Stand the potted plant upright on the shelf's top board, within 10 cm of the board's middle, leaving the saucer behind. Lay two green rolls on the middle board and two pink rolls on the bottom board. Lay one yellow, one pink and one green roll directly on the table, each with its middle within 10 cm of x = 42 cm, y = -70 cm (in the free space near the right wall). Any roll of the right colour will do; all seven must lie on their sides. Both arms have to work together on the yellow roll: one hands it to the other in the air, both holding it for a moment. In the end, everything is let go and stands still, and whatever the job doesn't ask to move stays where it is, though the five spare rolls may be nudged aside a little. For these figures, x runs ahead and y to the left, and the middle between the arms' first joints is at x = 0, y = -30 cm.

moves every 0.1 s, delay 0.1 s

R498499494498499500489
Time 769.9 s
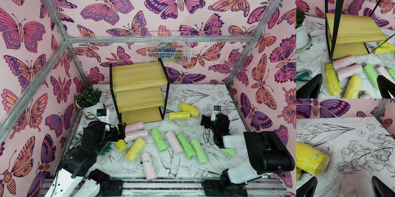C549 R597695383513545588599497487090 L460651343523549584596475489089

R495499489495498501489
R491497477491496501493
R488496468487495502500
R483500459482493502500
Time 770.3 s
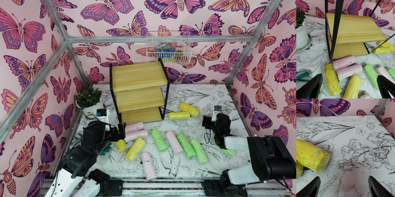C549 R596691379512548587599496489079 L460651343523549584596475489089

R481507452478492502500
R486513462480494502500
R487512461479494501500
R486508459478494501500
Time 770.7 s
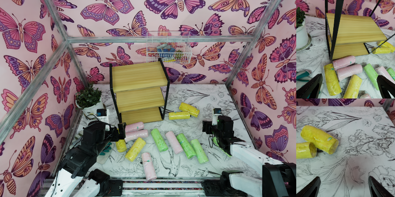C549 R592692367505562579600496497079 L460651343523549584596475489089

R487500466483495501500
R487497463483494501500
R487500458480494501500
R488501461481495501500
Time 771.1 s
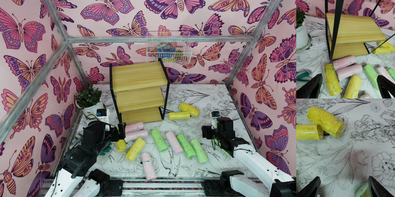C549 R587691357500573568600496504079 L460651343523549584596475489089

R488499458481494500500
R489501454479494499500
R491500459482495499500
R491499457481495499500
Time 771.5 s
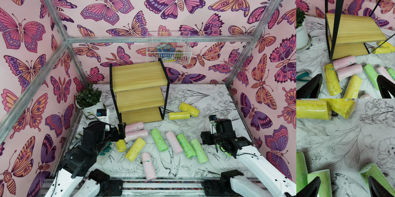C549 R583691346496584555599497512079 L460651343523549584596475489089

R492499454481495499500
R493498459483495499500
R494497462484496498500
R495498465485497498500
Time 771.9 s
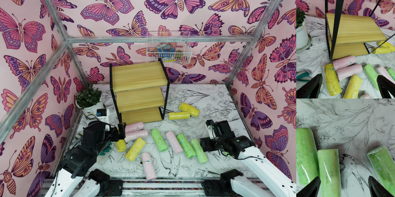C549 R580691336493590542598498519079 L460651343523549584596475489089

R495497468487497498500
R498497475490499498500
R499496479491499499500
R500495482493500499500
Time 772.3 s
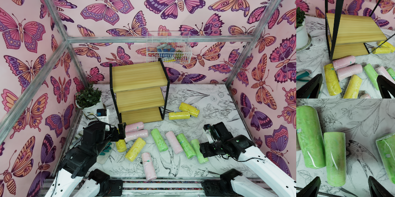C549 R578692328494595531597499524079 L460651343523549584596475489089

R499495484494499499500
R498495485494499499500
R499494487495500500500
R499494488495500500500
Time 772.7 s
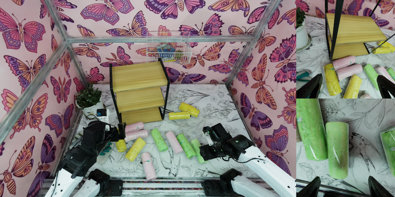C549 R577692324494597525597499526079 L460651343523549584596475489089

R499495488495500499500
R499495490496499499500
R499494493
R500494495
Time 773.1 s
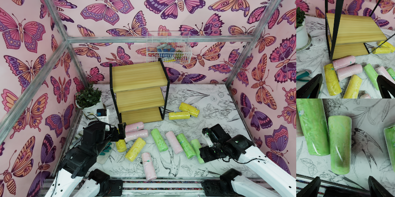C549 R577692322494597522596499527079 L460651343523549584596475489089

R500494497
R501494497
R501494497
R501495498
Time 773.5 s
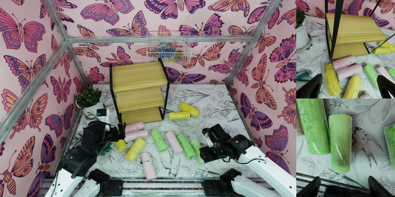C549 R577691321494597522596499527079 L460651343523549584596475489089

R501498498
hold
hold
hold
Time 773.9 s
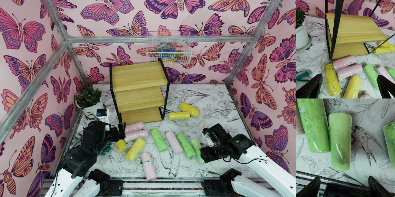C549 R577690321495598521596499527079 L460651343523549584596475489089

hold
hold
R496508500
R493516499500499501500
R492528500
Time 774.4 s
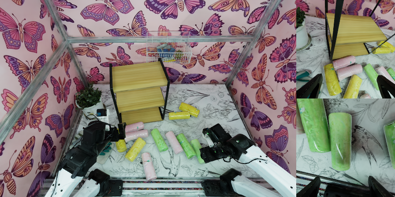C549 R576691321494597521596500527079 L460651343523549584596475489089

R495536500
R496536501
R496525503
R496520505
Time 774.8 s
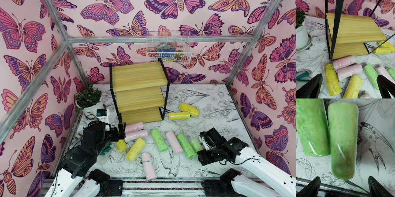C549 R575700320494598519596500527079 L460651343523549584596475489089

R497518505
R499520502
R500519501
R500517501
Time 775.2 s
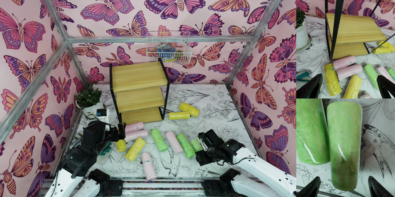C549 R574704321493598521596501527079 L460651343523549584596475489089

R500514501
R501514500
R501515499
R502516499
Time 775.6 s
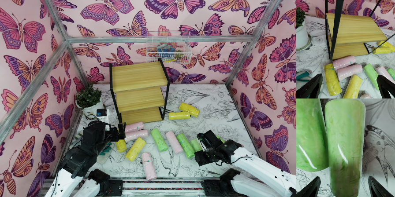C549 R574706321493598521596501527079 L460651343523549584596475489089

R502513498
R502509499
R502507498
R503507497
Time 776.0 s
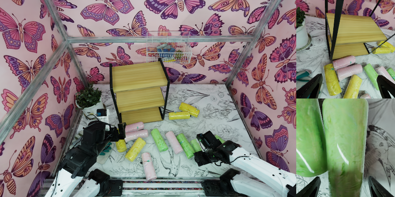C549 R573708322493598521596501527079 L460651343523549584596475489089

R503508497
R503508497
R503506497
R502503498
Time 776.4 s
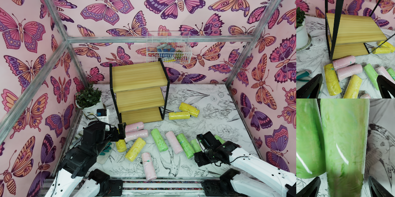C549 R574710321493598520596501527079 L460651343523549584596475489089

hold
hold
hold
R501500500501499499460 L500500500500500500477
R501500500501499499460 L500500500500500500477
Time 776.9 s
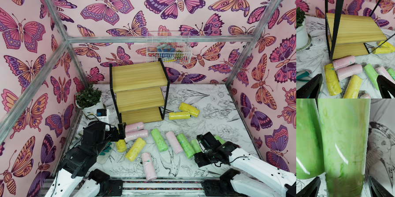C549 R574710321494598520596501527060 L460651343523549584596475489078

R501500501501499499460 L500500500500500500487
R500500501500500500460
R500500501500500500463
R500500501500500500463
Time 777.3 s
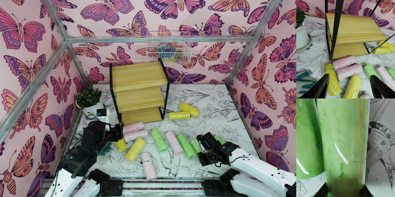C549 R574710321494598520596500527039 L460651343523549584596475489066

R500500500500500500463
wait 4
R500494500
R500487500
R500481500
R499476502
R498470503
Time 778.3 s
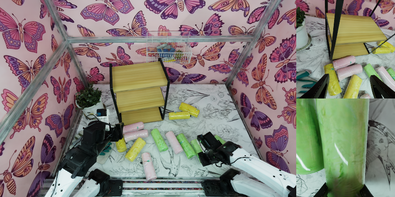C549 R574707321494598520596500527039 L460651343523549584596475489066

R499466502
R507465507500502500490
R515465512500504500490
R524472519499507500490 L503502500
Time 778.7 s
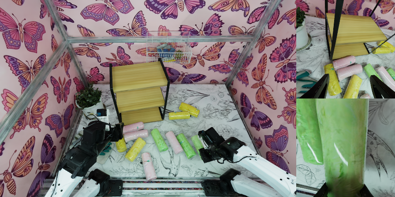C549 R575699323494597522597500526039 L460651343523549584596475489066

R526476523498506500490 L506504500499499501500
R526480526498505501490 L509506500
R514486518 L504504501499496501500
R514487520500501502490 L507508502499493502500
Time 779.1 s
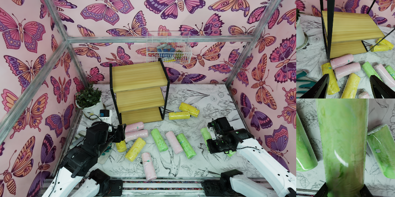C549 R585693331500598521599498512039 L464652342525551583596475486066

R516487524501502502490 L511510503499491503500
R523485533501506502490 L518514502498490503500
R517487528502504502490 L508510505500489502500
R517489530503504503490 L510510505501486502500
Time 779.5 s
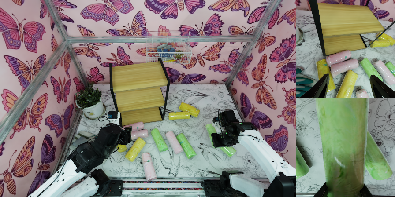C549 R594691338502598518600497505039 L472658341522556580597480487066

R519490531503505503490 L516511504501484502500
R525491537503507503490 L527514503500485503500
R517491532504504502490 L518508505501486502500
R518493532505505502490 L515501505503484499500
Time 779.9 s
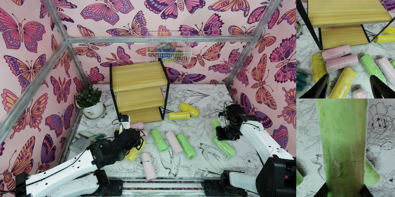C549 R601690345503598517600498498039 L480666340513562578599487494066

R520495533505506502490 L519497503505483498500
R528497539504509502490 L528502501504484500500
R520496533504506502490 L519503501503486501500
R520497533505506502490 L516507500503486501500
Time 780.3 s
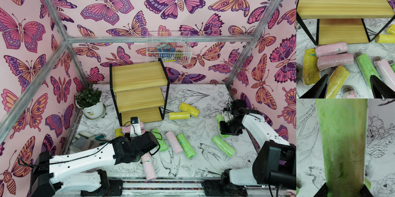C549 R608691353504598517599498490039 L489670340504563578599489504066

R522499533504506502490 L517503499503485500500
R528502538504508502490 L528506498503486502500
R521501532504506502490 L519506499503488503500
R520503531504506501490 L516507498503488504500
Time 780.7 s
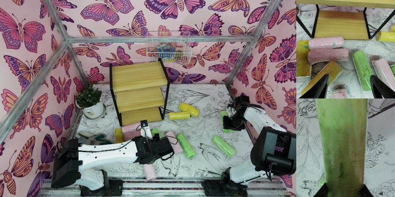C549 R616694361505598517598498482039 L499676339495564576599491515066

R522504532504508501490 L517507498502488504500
R528508538504510501490 L526511497502488505500
R522505530504508501490 L517508497502490505500
R519508527504508501490 L514509496502490506500
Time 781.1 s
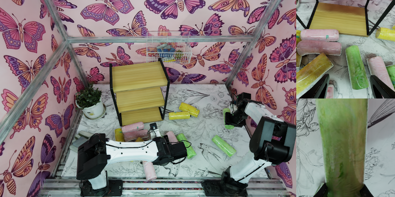C549 R624698370506598517597498475039 L510682338485566574596493525066

R517509524504507501490 L513507496501490506500
R518512526504507501490 L517509497501491507500
R515510522503506501490 L510508496501493507500
R511508518503505501490 L504507495500494508500
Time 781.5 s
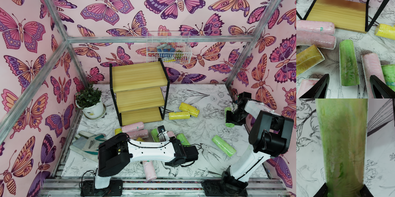C549 R628703374506598517595499470039 L518686337479566573594494533066

R509506515504504500490 L502504495500495507500
R508507513504504500490 L503504495499496507500
R507507511503503500490 L501504495499497507500
R506508509502503501490 L499504495499497508500
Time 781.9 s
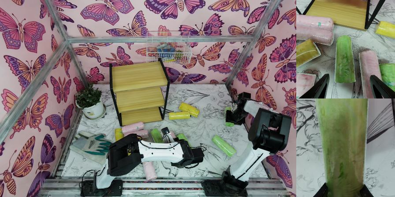C549 R629705377507598519595499469039 L521688336476566572593494537066

R505507507501503501490 L497502496499498507500
R505506506501503501490 L497502496499498508500
R504506506502503501490 L497502496499498508500
R504507506502503501490 L500503496499498508500
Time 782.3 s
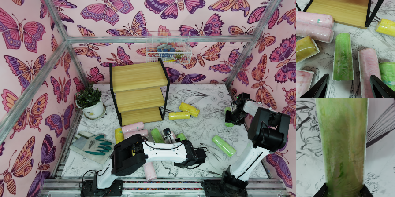C549 R630707378507598519595499468039 L524689336473566570592495540066

R503507505502502501490 L497502496499499508500
R502506503 L493501496499499508500
R502505501 L491499496499500507500
R501505501 L492498497500500507500
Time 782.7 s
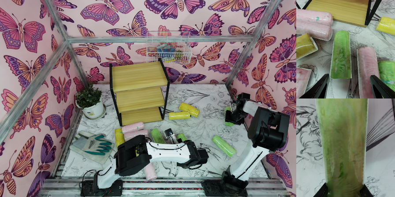C549 R631708379508598521595499468039 L525690336472566569591496541066

R501505500 L492498497500500507500
R501505500 L492498497500500507500
R500504500 L493498498500500506500
R500502500 L494499499500500505500
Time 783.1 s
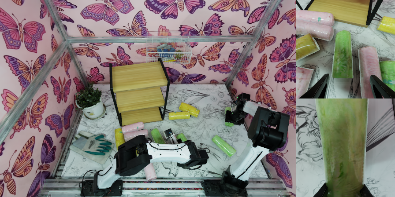C549 R631709379508598520595499467039 L524690335470566569591498541066

L496498500500500504500
L498498501
hold
hold
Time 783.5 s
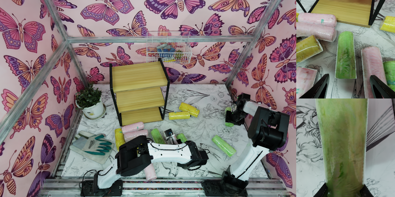C549 R632709379508598520594499466039 L523690335468565569591502541066

hold
hold
R499500500500500500528
R500500500500500500528
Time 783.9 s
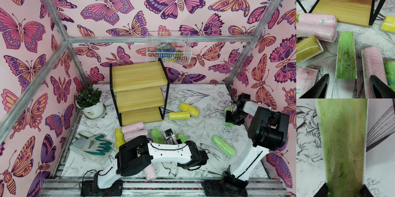C549 R631709379507598520594500466041 L523690335467565569591502541066

R500500500500500500524
hold
hold
hold
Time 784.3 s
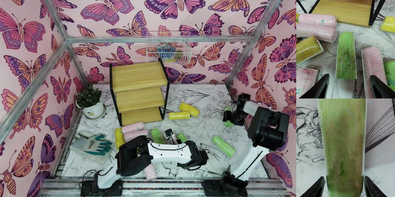C549 R631709379507598520594500466065 L523690335467565569591502541066

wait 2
R499491499
R499482498
R499467497
R500453499
R496448500503498498500
R491450499503496498500
